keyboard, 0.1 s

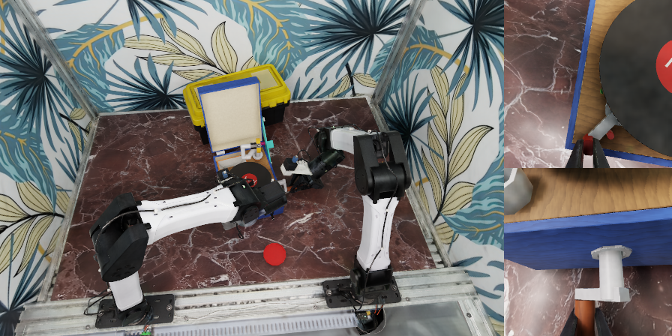R 120 847 475, -67 69 -27, -24 14 96, 15. L -63 772 364, -22 86 46, 90 0 43, 11. Camera 882, -1 84 55, 100 1 0

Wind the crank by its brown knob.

R> r5 s3 x15 L> x11
